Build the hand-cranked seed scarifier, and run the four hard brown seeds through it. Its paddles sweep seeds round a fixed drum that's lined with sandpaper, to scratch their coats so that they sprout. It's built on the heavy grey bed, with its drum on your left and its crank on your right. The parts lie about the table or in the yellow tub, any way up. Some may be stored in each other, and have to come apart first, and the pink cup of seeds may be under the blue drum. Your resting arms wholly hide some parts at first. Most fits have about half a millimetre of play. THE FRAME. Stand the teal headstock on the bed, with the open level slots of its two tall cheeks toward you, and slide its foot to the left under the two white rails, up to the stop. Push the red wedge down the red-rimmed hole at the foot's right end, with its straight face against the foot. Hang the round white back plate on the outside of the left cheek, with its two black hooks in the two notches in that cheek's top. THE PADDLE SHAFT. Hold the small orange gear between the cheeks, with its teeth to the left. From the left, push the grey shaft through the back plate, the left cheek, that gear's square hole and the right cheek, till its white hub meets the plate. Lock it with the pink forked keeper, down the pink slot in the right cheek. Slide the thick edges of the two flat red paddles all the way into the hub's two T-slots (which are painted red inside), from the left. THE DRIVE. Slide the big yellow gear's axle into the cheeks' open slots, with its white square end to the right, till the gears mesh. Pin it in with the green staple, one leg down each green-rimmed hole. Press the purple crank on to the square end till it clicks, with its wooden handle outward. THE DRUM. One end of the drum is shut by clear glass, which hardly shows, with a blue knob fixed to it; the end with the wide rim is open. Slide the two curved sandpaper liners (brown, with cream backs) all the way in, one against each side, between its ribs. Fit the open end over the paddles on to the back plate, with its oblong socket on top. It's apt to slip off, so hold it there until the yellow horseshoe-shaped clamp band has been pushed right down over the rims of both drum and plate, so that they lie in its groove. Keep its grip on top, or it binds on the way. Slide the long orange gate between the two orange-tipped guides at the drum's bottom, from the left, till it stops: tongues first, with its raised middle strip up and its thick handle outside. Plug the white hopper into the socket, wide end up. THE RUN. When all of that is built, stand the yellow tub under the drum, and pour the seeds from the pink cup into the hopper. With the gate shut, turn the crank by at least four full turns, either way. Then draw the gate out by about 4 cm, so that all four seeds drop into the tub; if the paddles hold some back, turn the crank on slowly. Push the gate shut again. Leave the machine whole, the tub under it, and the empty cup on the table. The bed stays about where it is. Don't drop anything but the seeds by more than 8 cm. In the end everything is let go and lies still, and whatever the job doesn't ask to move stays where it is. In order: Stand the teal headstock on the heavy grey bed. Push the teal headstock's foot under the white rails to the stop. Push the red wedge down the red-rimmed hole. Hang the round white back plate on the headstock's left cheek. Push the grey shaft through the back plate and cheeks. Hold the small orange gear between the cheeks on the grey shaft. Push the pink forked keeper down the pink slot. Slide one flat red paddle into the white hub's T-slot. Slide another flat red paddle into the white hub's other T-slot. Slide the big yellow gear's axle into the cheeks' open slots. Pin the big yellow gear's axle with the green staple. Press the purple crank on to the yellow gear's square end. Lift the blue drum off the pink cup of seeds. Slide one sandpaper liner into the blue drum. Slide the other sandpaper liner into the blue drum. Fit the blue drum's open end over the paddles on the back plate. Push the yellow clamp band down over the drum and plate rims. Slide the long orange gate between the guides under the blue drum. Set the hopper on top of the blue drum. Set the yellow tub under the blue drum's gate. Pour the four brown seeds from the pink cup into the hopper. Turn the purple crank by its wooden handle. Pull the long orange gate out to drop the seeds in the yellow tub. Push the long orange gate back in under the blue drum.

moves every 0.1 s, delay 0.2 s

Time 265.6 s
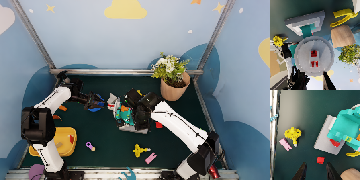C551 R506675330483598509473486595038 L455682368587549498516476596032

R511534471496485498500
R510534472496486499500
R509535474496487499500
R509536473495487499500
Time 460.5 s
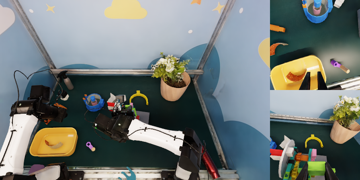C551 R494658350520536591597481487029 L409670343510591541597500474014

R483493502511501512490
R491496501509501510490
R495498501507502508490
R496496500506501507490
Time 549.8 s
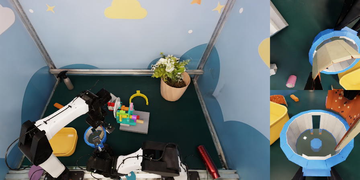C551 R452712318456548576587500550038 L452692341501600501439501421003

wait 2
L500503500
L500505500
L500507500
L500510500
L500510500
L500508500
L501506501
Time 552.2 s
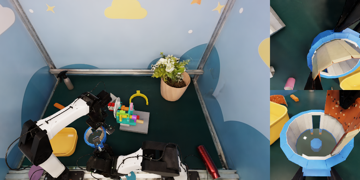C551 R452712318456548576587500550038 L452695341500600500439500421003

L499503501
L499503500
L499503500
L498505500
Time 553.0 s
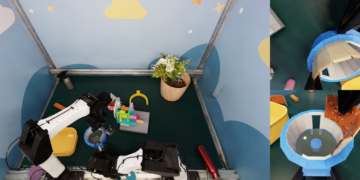C551 R452712318456548576587500550038 L452698341501600501439501421003

L498508500
L498509500
L498509500
L498508500
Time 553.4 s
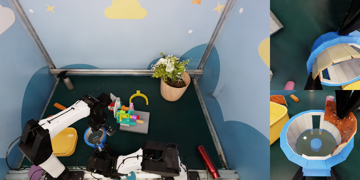C551 R452712318456548576587500550038 L452700341501600501439501421003

L498506500
L498504500
L498502500
L498502500
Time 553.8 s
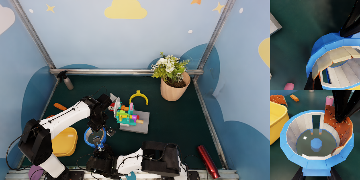C551 R452712318456548576587500550038 L452702341501600501439502421003

L498502500
L499502500
hold
hold
hold
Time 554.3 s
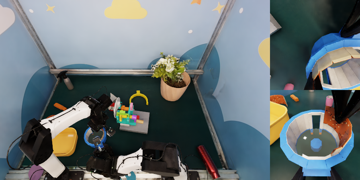C551 R452712318456548576587500550038 L452702341501600501439501421003

hold
L500500499500500500514
L500500499500500500510
L500500500500500500507
hold
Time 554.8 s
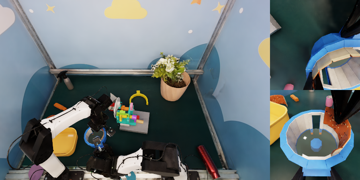C551 R452712318456548576587500550038 L452702341501600501439501421005

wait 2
L500491500
L500481500
L501473500
L502468502
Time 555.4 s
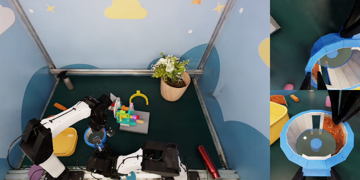C551 R452712318456548576587500550038 L452702341500600500439500421013

L501476500
L499485498
L499490498
L500491500
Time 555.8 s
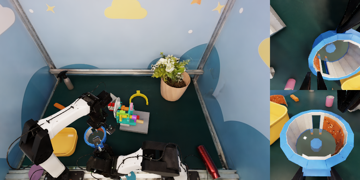C551 R452712318456548576587500550038 L452696341500600500439500421013

L501491502
L502492502
L501493502
L501495501
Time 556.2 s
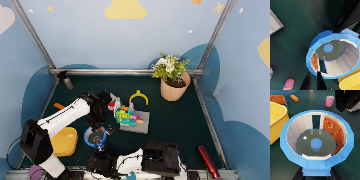C551 R452712318456548576587500550038 L452695341499600499439499421013

L500496501
L501498501
hold
hold
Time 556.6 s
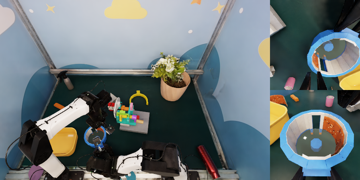C551 R452712318456548576587500550038 L452694341500600500439500421013

hold
L488500504500496500500
L476499508500492500500
L463499511500488500505
L456500511499486500505
L458504507498488501500
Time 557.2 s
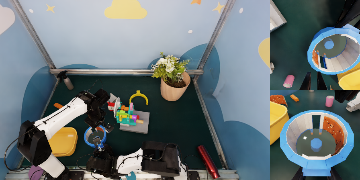C551 R452712318456548576587500550038 L450693342501600501441501419013

L459505506497489501500
L459506506497489501500
L459505506497488501500
L458505505497488500505
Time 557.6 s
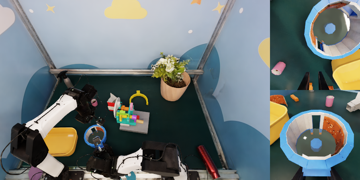C551 R452712318456548576587500550038 L435691348501600503457504410017

L458505505497488500505
L459505506497488500500
L460506507497488500500
L460507509497488500500
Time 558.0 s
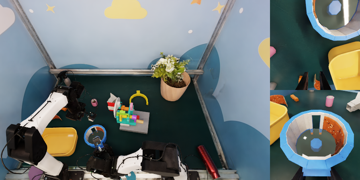C551 R452712318456548576587500550038 L421691351501600503472503404022

L462509511497489499500
L461513512497489499500
L461515513497488499500
L462515514497488499500
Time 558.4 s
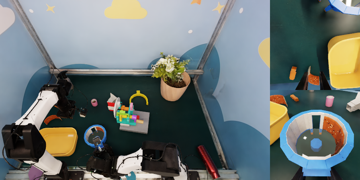C551 R452712318456548576587500550038 L407691354500600504487504401022

L462516516498488499500
L461518517499488499500
L462519516499489499500
L460519517499488499500
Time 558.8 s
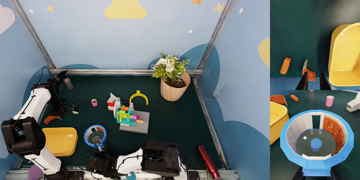C551 R452712318456548576587500550038 L394693357500600502501502400022

L460520517500488499500
L461520517500488499500
L463520515500488499500
L467519514499489499500
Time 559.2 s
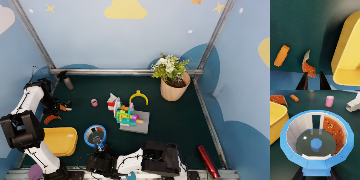C551 R452712318456548576587500550038 L381697361500600502515502401022

L472517512499490499500
L477517510499491499500
L482515507499493498500
L485515506499494498500
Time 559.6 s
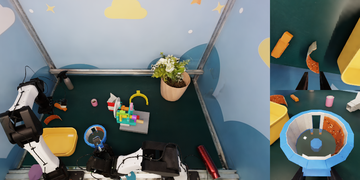C551 R452712318456548576587500550038 L371699365499600502525502403022

L486515506499494498500
L488515505498494498500
L489515505498495498500
L490515504498495498500
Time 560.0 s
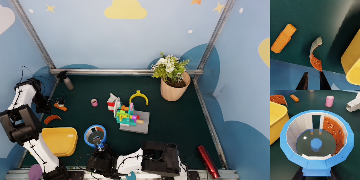C551 R452712318456548576587500550038 L367700366499600503530503405022

L490515503498495498500
L491515502498495498500
L493514501498496498500
L496514500498497498500
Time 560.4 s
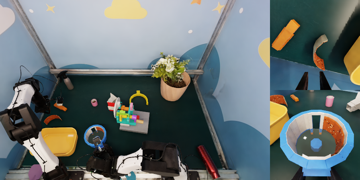C551 R452712318456548576587500550038 L364701367499600503533503406022

L497513500498498498500
L498513501498498498500
L498513501498498498500
L498511501498498498500
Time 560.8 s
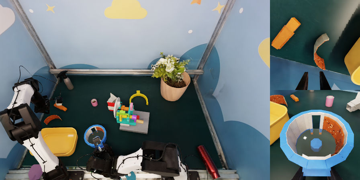C551 R452712318456548576587500550038 L363701367499600503534503406022

L498507501
L499502502
L500499502
hold
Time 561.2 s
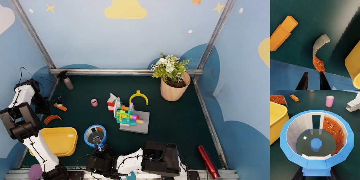C551 R452712318456548576587500550038 L363705367500600500536500407022

hold
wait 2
L502509500500502500500
L503517501
L504518500499503500500
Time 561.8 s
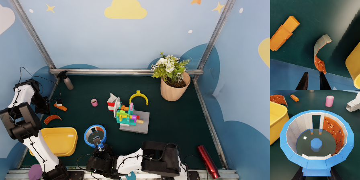C551 R452712318456548576587500550038 L363704368501600501536501407022

L505521498498503500500
L504521498499503500500
L504521497498503500500
L504520497498503500500
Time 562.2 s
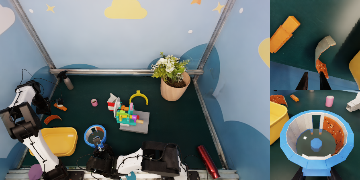C551 R452712318456548576587500550038 L362708368500600502536502407022

L503515499498504501500
L503514497498503500500
L503514496498503500500
L504516495498503500500
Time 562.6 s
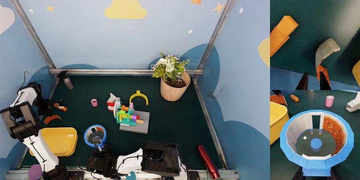C551 R452712318456548576587500550038 L362712368500600502536502407022

L504517495497503500500
L504514496498503500500
L504511496498503500500
L504508495498503500500
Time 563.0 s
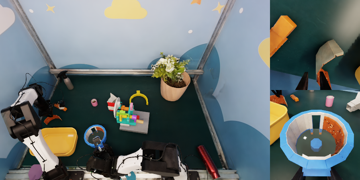C551 R452712318456548576587500550038 L362714369500600503535503407022

L504507495497503500500
L504506495497503500500
L504506495497502500500
L504506495497502500500
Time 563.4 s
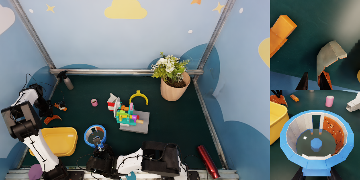C551 R452712318456548576587500550038 L362715369500600503535503406022

L503505496
L502503498
L500501498
hold
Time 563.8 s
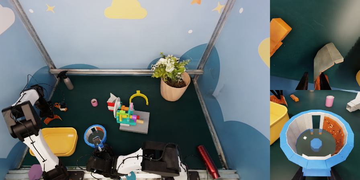C551 R452712318456548576587500550038 L363717368501600501534501406022

hold
hold
hold
L500499500500500500478
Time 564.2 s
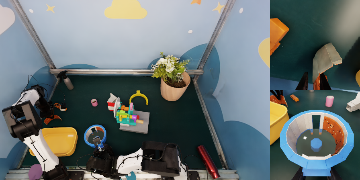C551 R452712318456548576587500550038 L363717367500600500533500406022

L500499500501500500478
L500499500501500500492
hold
hold
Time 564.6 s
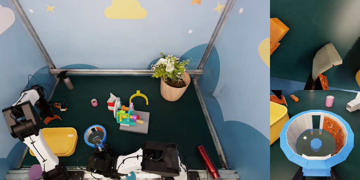C551 R452712318456548576587500550038 L363717367500600500533500406003

hold
hold
hold
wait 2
L501489501
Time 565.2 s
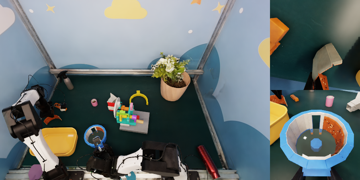C551 R452712318456548576587500550038 L363717367500600501533501406003

L501478501
L508468502500494500497
L514458505501488500497
L522455508501481500497
L528454507501476500497
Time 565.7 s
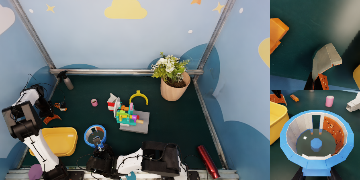C551 R452712318456548576587500550038 L363716367500600499533499406003

L530457505501473500497
L531460501501471500497
L531463497501470500497
L530465495502469500497
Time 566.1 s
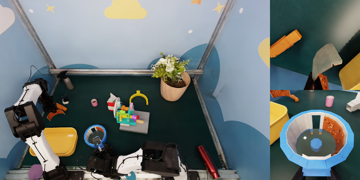C551 R452712318456548576587500550038 L372705370500600500551500414003

L530468491502469500497
L531472487502469500497
L533478481501469499497
L534482477500469499497
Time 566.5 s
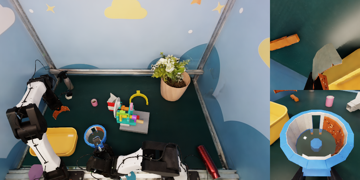C551 R452712318456548576587500550038 L382698369499600501571501430003

L533483477500469499497
L533483479501468499497
L532483479502468499497
L532484479502468499497
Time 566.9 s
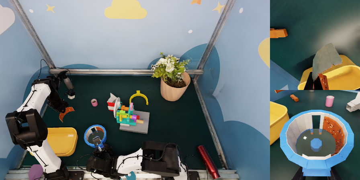C551 R452712318456548576587500550038 L393695362499600500587501451003

L532485479501468500497
L532485479501468500497
L532487476501468500497
L532489473501468500497
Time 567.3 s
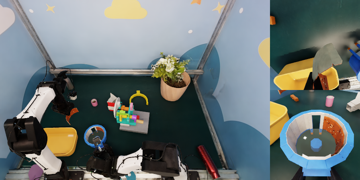C551 R452712318456548576587500550038 L404692356499600501597501476003

L531492469501469500497
L530494468501469500497
L521495475501475500497
L519497476501476500497
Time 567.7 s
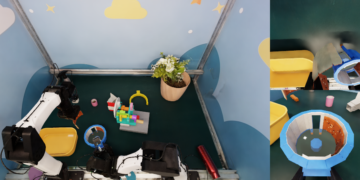C551 R452712318456548576587500550038 L415691347499600500600501501003

L520499474501476500497
L520500473501478500497
L521499476503479500497
L518499481503480500497
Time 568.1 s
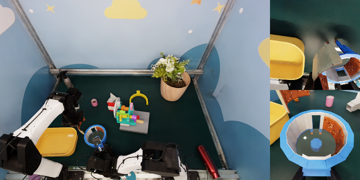C551 R452712318456548576587500550038 L421692338499600499598501518003

L515499483503482500497
L512499487503484501497
L509497492503486501497
L507497494503488501497
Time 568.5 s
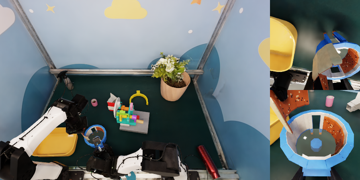C551 R452712318456548576587500550038 L429694329500600498595501532003

L505497496503490501497
L505497495503491501497
L504496496503492500497
L504496496503493500497
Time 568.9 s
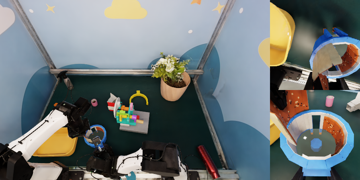C551 R452712318456548576587500550038 L432694325500600498591501542003

L504497496503493501497
L504497497502494501497
L502496500502495501497
L500495502503496501497
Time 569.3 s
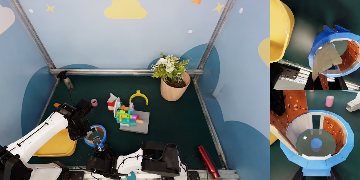C551 R452712318456548576587500550038 L434695323500600499589501546003

L499495503503497501497
L499495503503498501497
L498495503503498501497
L498496503
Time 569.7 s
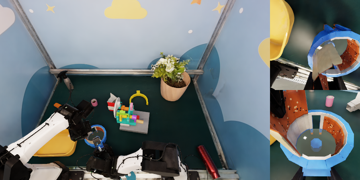C551 R452712318456548576587500550038 L435695323500600499587501549003

L499496503
L499497502
L499498502
L500498502
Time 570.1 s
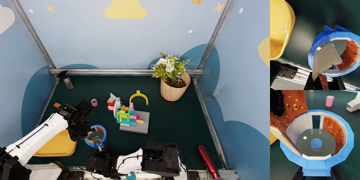C551 R452712318456548576587500550038 L434694323500600500587500550003

L500498502
L501498502
L501498501
hold
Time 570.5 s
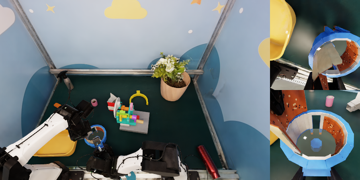C551 R452712318456548576587500550038 L434694323499600501587501550003

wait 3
L500501499
L500502498
L500503498
L500504498
L500505499
L500506499
L500507499
L499508498
L499509498
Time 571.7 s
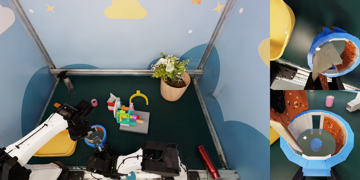C551 R452712318456548576587500550038 L434694324499600502587500550003

L499510497
L499510497
L499510497
L499512498
